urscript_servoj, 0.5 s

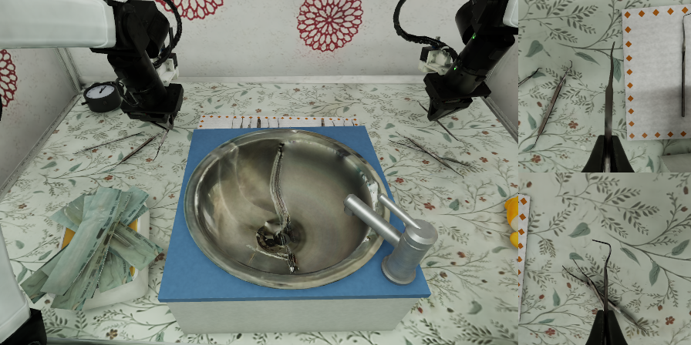R joints -5 128 112 -63 -5 -16, 489 -334 87, 24 5 -97, 19 -98 0, 3. L joints -10 116 92 -48 -2 -4, 450 222 90, 32 -4 -95, -12 -99 0, 5. Camera -71 13 486, 70 3 -72, 3 -100 -2
servoj([-0.0852, 2.2345, 1.9613, -1.1004, -0.0948, -0.2739]) # right
rq_move(248) # right
servoj([-0.1832, 2.0163, 1.5996, -0.8368, -0.0265, -0.0781]) # left
rq_move(241) # left

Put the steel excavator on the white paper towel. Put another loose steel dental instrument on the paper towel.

servoj([0.0682, 2.2811, 2.0797, -1.1523, -0.0300, -0.0238]) # right
rq_move(255) # right
servoj([-0.2054, 2.2421, 1.9924, -1.0492, -0.0323, -0.1232]) # left
rq_move(255) # left
